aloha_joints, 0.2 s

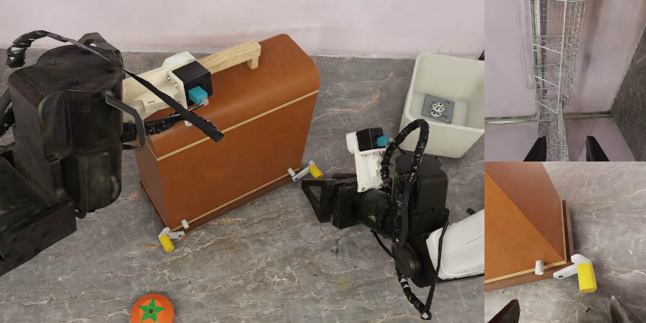R joints 9 106 30 47 -25 11, 392 -166 47, 71 55 -44, 41 -83 -37, 69. L joints -44 74 59 3 -52 76, 363 137 335, 98 14 -14, -13 -8 -99, 30. Camera -29 0 681, 59 -4 -81, -2 -100 4
[-0.774, 1.289, 1.036, 0.044, -0.911, 1.334, 0.32, 0.162, 1.854, 0.525, 0.825, -0.442, 0.201, 0.75]

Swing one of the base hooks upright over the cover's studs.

[-0.774, 1.289, 1.036, 0.044, -0.914, 1.334, 0.33, 0.162, 1.854, 0.525, 0.825, -0.442, 0.201, 0.76]
